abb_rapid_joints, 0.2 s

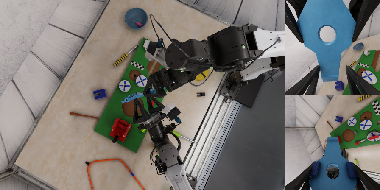R joints 37 96 109 -63 -11 72, 323 -26 319, 40 53 -75, -38 -64 -66, 82. L joints -41 91 35 64 -2 43, 343 15 256, 76 -63 15, -38 -63 -67, 62. Camera 318 72 845, 6 -12 -99, -89 -46 0
T_ROB_R: MoveAbsJ [36.7,95.8,108.8,-62.8,-11.1,72.3], vmax, fine, tool0;
T_ROB_R: g_MoveTo 82.2;
T_ROB_L: MoveAbsJ [-40.9,90.6,34.8,64.4,-1.6,42.7], vmax, fine, tool0;
T_ROB_L: g_MoveTo 61.6;

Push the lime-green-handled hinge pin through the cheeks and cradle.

T_ROB_R: MoveAbsJ [36.7,95.6,108.6,-62.5,-11.1,72.3], vmax, fine, tool0;
T_ROB_R: g_MoveTo 40.4;
T_ROB_L: MoveAbsJ [-40.8,87.6,32.8,65.4,-1.1,42.4], vmax, fine, tool0;
T_ROB_L: g_MoveTo 61.7;
